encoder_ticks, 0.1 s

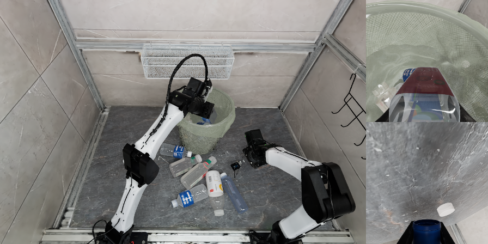R joints 13 93 52 -25 18 -108, 359 -281 52, 43 -22 -88, 83 47 29, 30. L joints -34 131 145 -59 6 -5, 481 -35 264, 52 -48 -71, -56 -82 14, 55. Camera -115 74 874, 65 -1 -76, 0 -100 1
2192,3108,2640,1762,2252,822,30,1666,3539,3694,1382,2118,1992,55

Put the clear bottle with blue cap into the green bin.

2186,3135,2634,1767,2290,812,0,1667,3564,3703,1402,2103,2024,15
